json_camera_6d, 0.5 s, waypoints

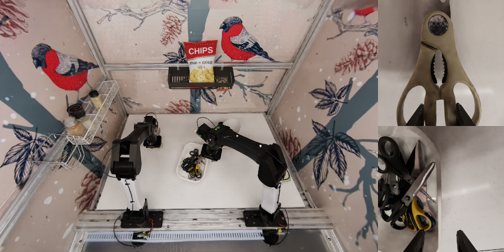R 111 185 857, -8 64 76, 95 27 -13, 34. L -211 131 980, 6 50 86, 100 -3 -5, 32. Camera 883, 0 -65 -76
{"right": {"position": [0.111, 0.185, 0.857], "rotation": [0.293, -0.718, 0.632, 0.953, 0.274, -0.131], "gripper": 0.034}, "left": {"position": [-0.211, 0.131, 0.980], "rotation": [0.001, -0.864, 0.503, 0.998, -0.028, -0.051], "gripper": 0.032}}

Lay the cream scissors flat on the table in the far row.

{"right": {"position": [0.111, 0.186, 0.858], "rotation": [0.293, -0.718, 0.632, 0.953, 0.273, -0.131], "gripper": 0.034}, "left": {"position": [-0.208, 0.142, 1.012], "rotation": [0.033, -0.876, 0.481, 0.994, -0.023, -0.109], "gripper": 0.000}}
